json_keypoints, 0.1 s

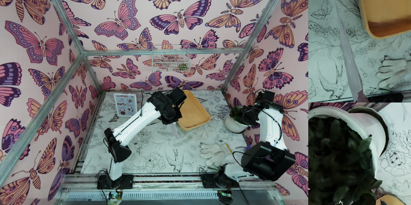R 295 -480 217, 35 -25 -90, -73 53 -43, 40. L 256 -37 271, 21 -32 -92, 17 -92 36, 8. Camera -118 68 880, 64 1 -77, -1 -100 -1
{"right": {"points": [252.6, -450.4, 325.8, 316.7, -496.2, 230.4, 272.5, -464.5, 204.5]}, "left": {"points": [231.0, 2.0, 381.2, 258.8, -49.6, 275.6, 254.1, -23.8, 265.5]}}

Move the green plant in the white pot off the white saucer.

{"right": {"points": [252.2, -450.1, 322.6, 316.3, -495.1, 226.9, 271.9, -463.9, 201.3]}, "left": {"points": [230.7, 3.9, 379.6, 258.1, -44.0, 272.5, 254.8, -25.7, 265.3]}}
